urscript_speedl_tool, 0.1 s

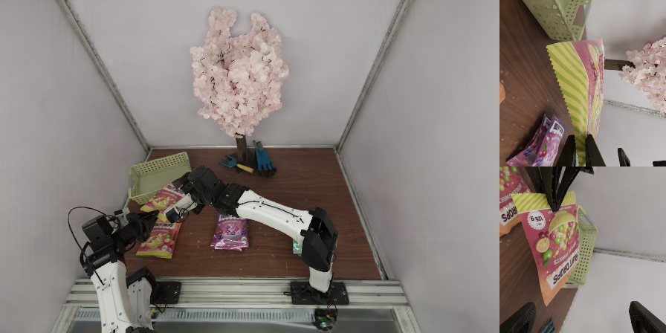R -248 597 390, -77 49 40, -38 -86 33, 86. L -362 683 351, 42 37 83, 14 -93 34, 9. Camera 871, -1 76 65, 100 2 0

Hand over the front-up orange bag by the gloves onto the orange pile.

speedl(in_tool([-0.003, -0.006, 0.004, 0.02, 0.02, 0.00]), a=5) # right
rq_move(17) # right
speedl(in_tool([0.000, 0.000, 0.000, 0.00, 0.00, 0.00]), a=5) # left
rq_move(255) # left
